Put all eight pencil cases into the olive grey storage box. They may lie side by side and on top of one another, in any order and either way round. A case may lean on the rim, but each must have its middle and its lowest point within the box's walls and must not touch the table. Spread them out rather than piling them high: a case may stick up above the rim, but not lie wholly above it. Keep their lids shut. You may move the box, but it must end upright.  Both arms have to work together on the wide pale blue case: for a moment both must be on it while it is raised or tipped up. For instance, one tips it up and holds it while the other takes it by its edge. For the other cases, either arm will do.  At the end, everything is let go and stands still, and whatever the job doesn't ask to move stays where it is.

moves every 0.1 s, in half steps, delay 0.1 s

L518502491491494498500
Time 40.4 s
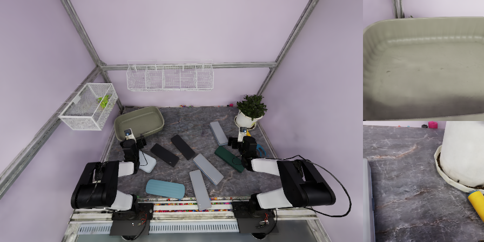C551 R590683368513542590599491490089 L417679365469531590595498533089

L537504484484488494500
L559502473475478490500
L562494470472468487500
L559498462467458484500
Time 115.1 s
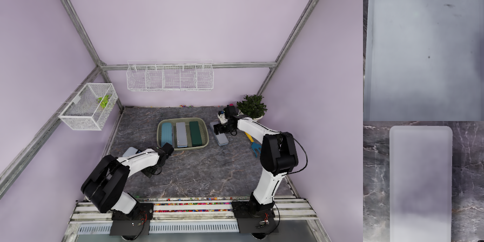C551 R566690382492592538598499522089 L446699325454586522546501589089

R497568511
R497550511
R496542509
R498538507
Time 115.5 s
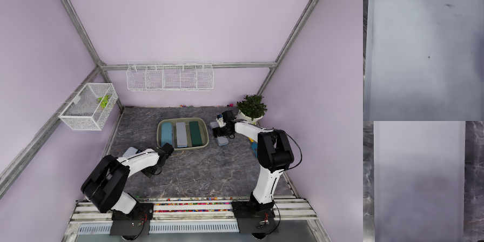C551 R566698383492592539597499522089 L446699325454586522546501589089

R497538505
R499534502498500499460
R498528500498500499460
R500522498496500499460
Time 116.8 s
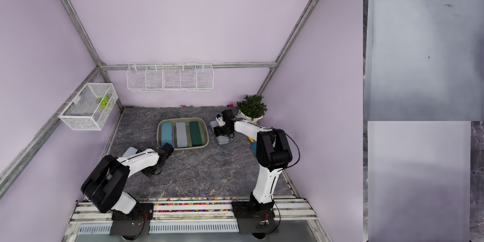C551 R566693384492593537598500522068 L446699325454586522546501589089

R480362486502508500490
R457384476502508500490
R442408465498510499490
R423430466498510499490
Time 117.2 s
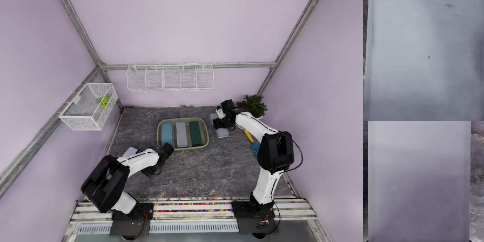C551 R557676384493592539598499519068 L446699325454586522546501589089

R413442473500510500490
R417466476500514498490
R422486478498516499490
R430494483497516497490
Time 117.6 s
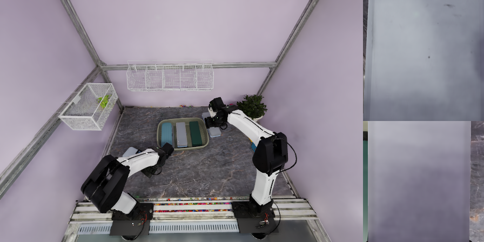C551 R543672381493592539598500518068 L446699325454586522546501589089

R438494485500516498490
R450488490501514498490
R474482494504512499490
R479480497504512499490
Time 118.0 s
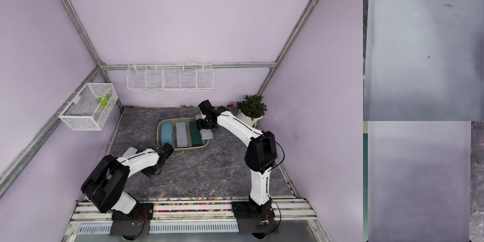C551 R532674379495593537599500515068 L446699325454586522546501589089

R483482498504510499490
R477484498503508497490
R476486496503506497490
R480484495503506497490
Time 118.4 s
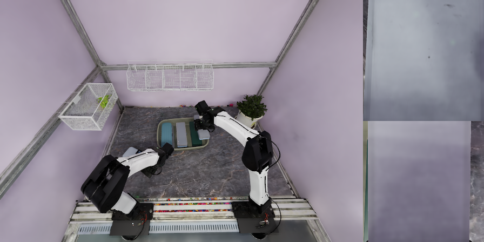C551 R529675379496593538599499513068 L446699325454586522546501589089

R484482496503506497490
R487482497504506499490
R485482500504506499490
R489482499504506499490
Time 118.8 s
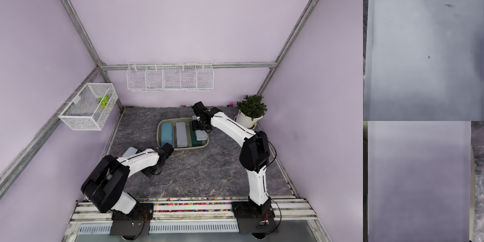C551 R526676378496593538599499512068 L446699325454586522546501589089

R494480500503504497490
R498478499
R500478500
R500478500
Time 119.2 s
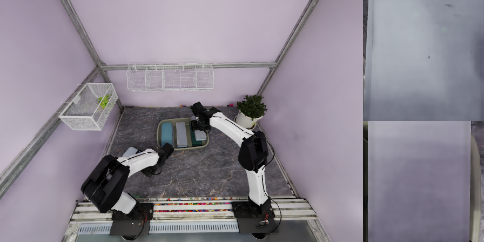C551 R525676379497593538599499511068 L446699325454586522546501589089

R501478498
R500482498
R501488498
R502492500
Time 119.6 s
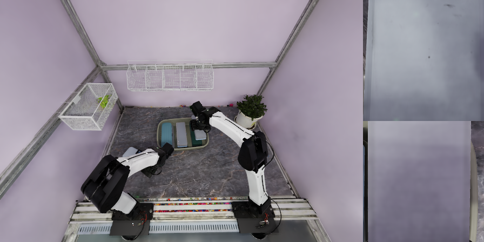C551 R525675378498592538599498510068 L446699325454586522546501589089

R502492500
R500494502
R500496500
R500496500
R500496500
R500496500
R500496500
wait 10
R498512500500502502490
R498526499
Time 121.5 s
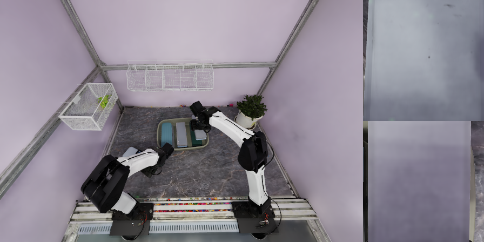C551 R525674378498592539599498510068 L446699325454586522546501589089

R498540499500504502490 L493500504
R494546500 L487500507
R493540504 L482500511
R491534506 L480502511
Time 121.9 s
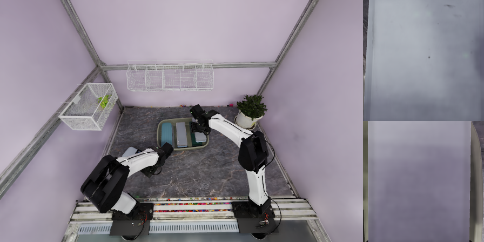C551 R526681377499593538600497508068 L445699325454586521545502589089

R491528506 L484502510
R493528506 L488502509
R493524504 L494502508
R495524503 L498502507
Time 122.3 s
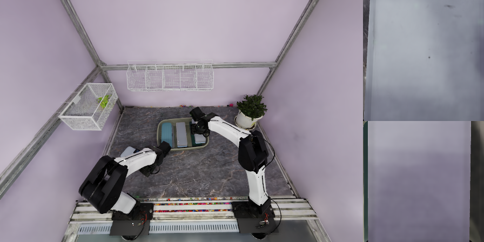C551 R526685378499592539600498508068 L443699326454586521545502589089

R494518501500502500514 L500502506502502500460
R496516501500502500513 L500502506502502500460
R496514499500502500512 L500502506502502500460
R500514498 L500502506502500500460
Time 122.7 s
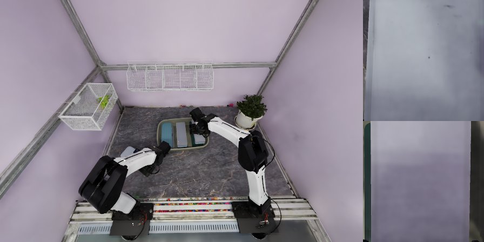C551 R525685379498591540600499507079 L443699326454586521546502589088

R501516496 L499502504502500500460
R501514496 L499502504
R501472496 L501480504
R501430498 L501456504
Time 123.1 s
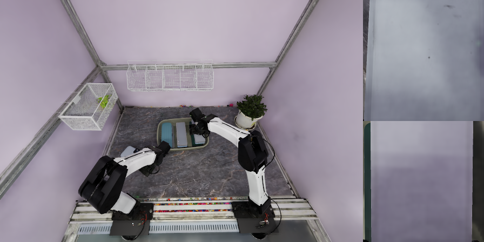C551 R525686378498592540600499507079 L442699326454586522546502589088

R500396498 L501440504502512500490
R501382496 L501426504500524500490
R503424481497482495500 L500434502498538500490
R506468467496466491500 L500446500495548503490
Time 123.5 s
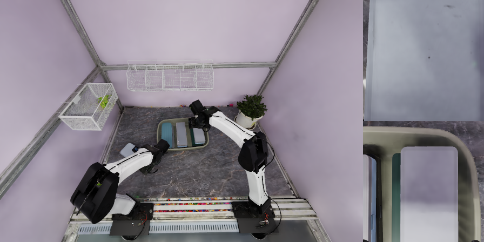C551 R523667380495589545600501509079 L442689327459586530555498583088

R503498462496452491510 L502456500495554503490
R494500467499444494510 L503464497493558504490
R482490478504438501506 L505472495493560504490
R476484486510436506500 L508472500492562502490
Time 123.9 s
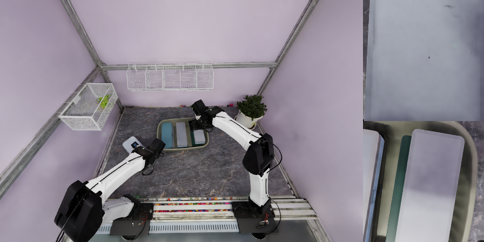C551 R523668374488591540594498533089 L441683327466586539575500566088

R476486487510436508500 L513472503492562502490
R474486488511436510500 L517470510496564499490
R475488490511436510500 L522472515496564499490
R474488488511436512500 L526474520498566499490
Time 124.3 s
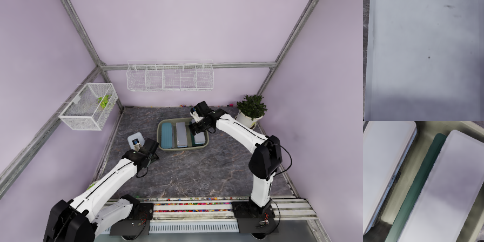C551 R521668371475589538581498558089 L441678327476586544590503543088

R473488484509434512500 L532478527498566499490
R473488482509434512500 L537478534501568496490
R473486482510434514500 L541476539502568493490
R474488480508434515500 L542472545506568492490
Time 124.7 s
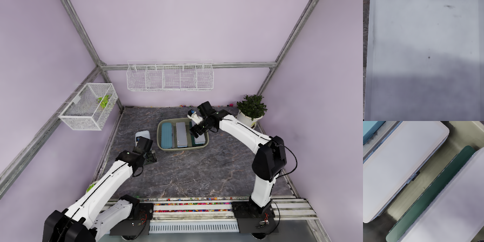C551 R518668369463587532565499576089 L442678329487589545598505519088

R475488475508432515500 L546470550508568492490
R475488475506432515500 L549466556510568489490
R474492471504432516500 L550466560512570489490
R476494469501432514500 L550468558512570489490
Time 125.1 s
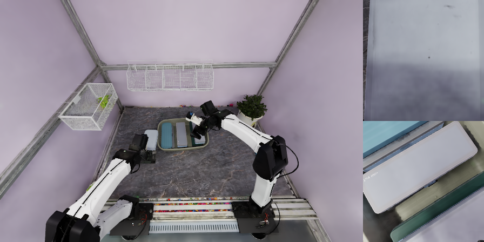C551 R516666367451584523540498591089 L445678332500590544600504491088

R474498470500432515500 L549470556512570489490
R476508469495432514500 L549470556512570489490
R479516464493434512500 L551470555511570487490
R482518461490434511500 L551470553511570487490
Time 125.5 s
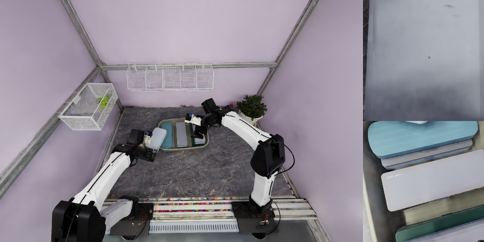C551 R513664365442581510512496599089 L447678338514590541593502463088

R487514466490450509500 L550470551511570487490
R491510471488466509500 L549470547511570487490
R498512476487480507500 L548472544511570485490
R500510484487488507500 L548474542509568485490
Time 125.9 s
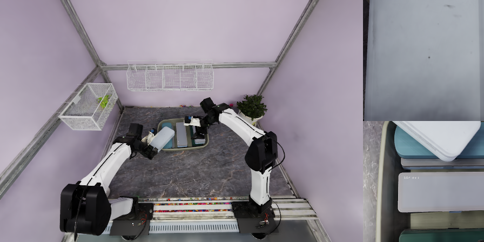C551 R511664362440580499493496600089 L451678344528590533576501435088

R498510490489492505500 L547474540509568485490
R498510492489494505500 L547474538507568486490
R498510492489496505500 L546474536506568484490
R498508492493498504500 L546476534504568484490
